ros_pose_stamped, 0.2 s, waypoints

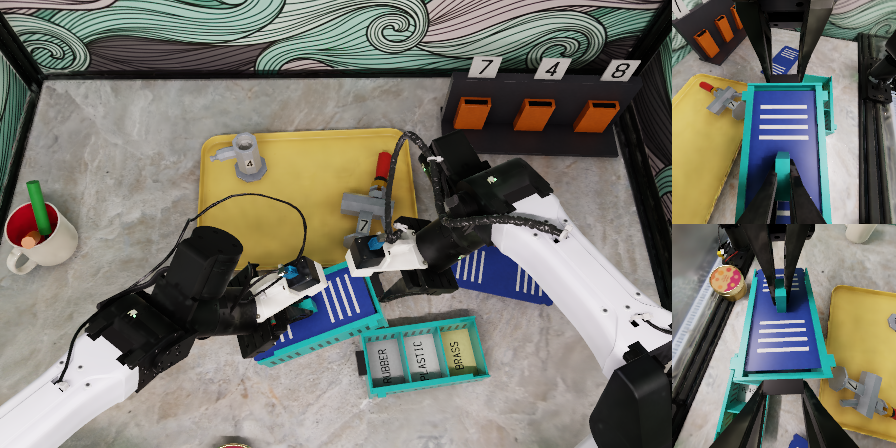R 261 -65 172, -19 61 -77, 96 27 -3, 36. L 228 43 166, 22 -73 -65, -95 -30 2, 12. Camera 3 2 901, 43 -1 -90, 0 -100 0
right_pose: {position: {x: 0.2609, y: -0.0650, z: 0.1716}, orientation: {x: -0.571, y: -0.748, z: -0.194, w: 0.277}}
right_gripper: {position: 0.0360}
left_pose: {position: {x: 0.2276, y: 0.0433, z: 0.1664}, orientation: {x: 0.735, y: -0.534, z: 0.333, w: 0.253}}
left_gripper: {position: 0.0118}

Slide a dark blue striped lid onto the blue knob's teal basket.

right_pose: {position: {x: 0.2551, y: -0.0608, z: 0.1745}, orientation: {x: -0.562, y: -0.748, z: -0.198, w: 0.293}}
right_gripper: {position: 0.0000}
left_pose: {position: {x: 0.2362, y: 0.0250, z: 0.1965}, orientation: {x: 0.698, y: -0.539, z: 0.385, w: 0.273}}
left_gripper: {position: 0.0000}
